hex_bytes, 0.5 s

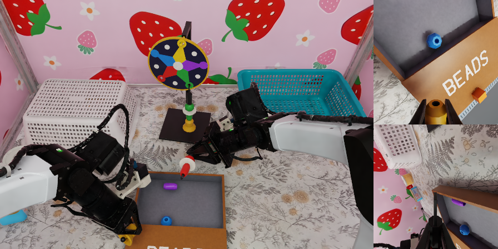R 16 593 462, -79 60 14, 53 78 -34, 14. L -120 618 278, 45 89 -8, 76 -42 -49, 25. Camera 714, 0 73 69, 100 0 0

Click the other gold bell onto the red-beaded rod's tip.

800800800800800800FFFA2797587250B95B4F4CD5
